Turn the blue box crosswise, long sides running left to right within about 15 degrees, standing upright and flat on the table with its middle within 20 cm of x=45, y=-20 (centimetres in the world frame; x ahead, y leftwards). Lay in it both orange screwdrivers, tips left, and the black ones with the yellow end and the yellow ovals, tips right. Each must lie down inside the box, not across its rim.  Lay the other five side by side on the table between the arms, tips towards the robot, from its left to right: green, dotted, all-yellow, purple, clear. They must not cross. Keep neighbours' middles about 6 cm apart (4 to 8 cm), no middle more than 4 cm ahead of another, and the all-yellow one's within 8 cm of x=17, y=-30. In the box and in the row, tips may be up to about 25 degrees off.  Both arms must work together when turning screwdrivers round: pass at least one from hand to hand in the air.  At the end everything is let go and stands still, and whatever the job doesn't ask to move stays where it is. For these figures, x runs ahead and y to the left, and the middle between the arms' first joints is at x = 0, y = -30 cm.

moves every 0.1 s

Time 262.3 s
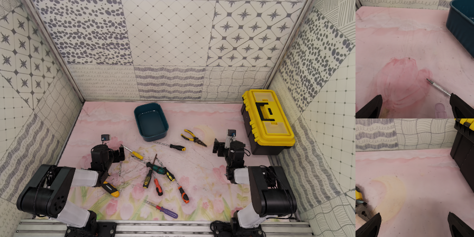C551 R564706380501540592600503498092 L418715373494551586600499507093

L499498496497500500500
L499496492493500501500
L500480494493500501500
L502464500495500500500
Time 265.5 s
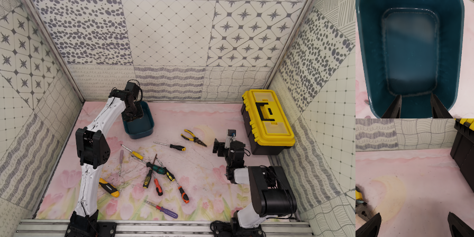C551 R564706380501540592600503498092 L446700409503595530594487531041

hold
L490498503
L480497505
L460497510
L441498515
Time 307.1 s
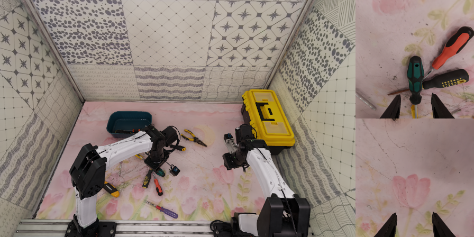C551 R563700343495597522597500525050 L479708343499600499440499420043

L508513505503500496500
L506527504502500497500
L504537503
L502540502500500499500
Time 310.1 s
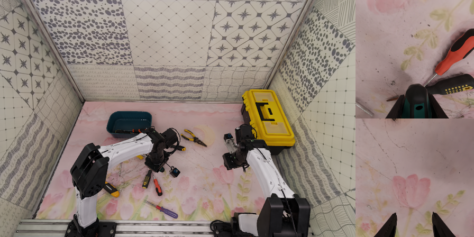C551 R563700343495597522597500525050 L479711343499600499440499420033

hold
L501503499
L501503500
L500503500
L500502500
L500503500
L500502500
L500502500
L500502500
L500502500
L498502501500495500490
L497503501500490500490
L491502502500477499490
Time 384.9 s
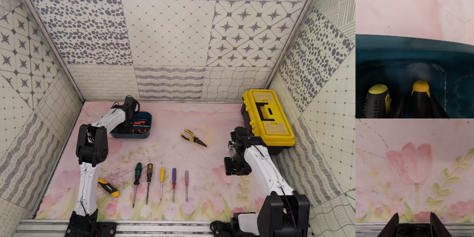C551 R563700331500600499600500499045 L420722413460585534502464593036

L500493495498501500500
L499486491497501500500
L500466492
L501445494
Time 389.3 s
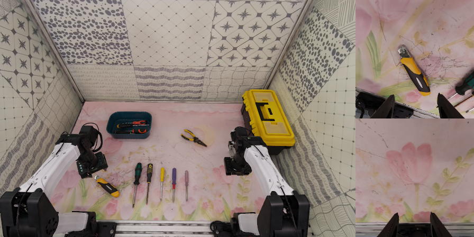C551 R563700331500600499600500499045 L414700332500600499587500549059

hold
hold
hold
hold
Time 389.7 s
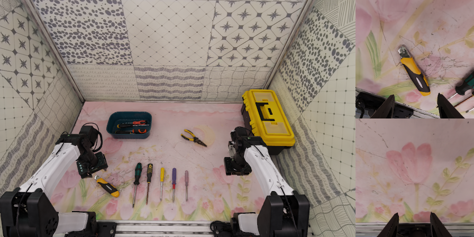C551 R563700331500600499600500499045 L414700332500600499587500549059

done
